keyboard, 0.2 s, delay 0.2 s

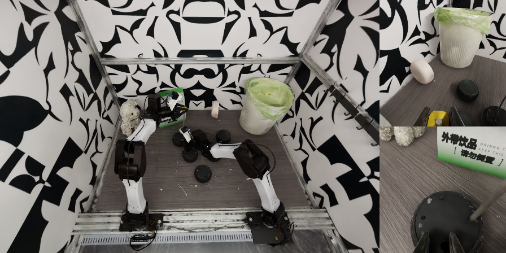R -27 842 567, -65 50 57, 66 0 75, 22. L -13 633 634, 89 20 42, 44 -4 -90, 22. Camera 898, 2 78 63, 100 -2 0

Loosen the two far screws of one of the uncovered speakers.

R> x1 L> a4 f1 s5 i1 q6 l1 x22
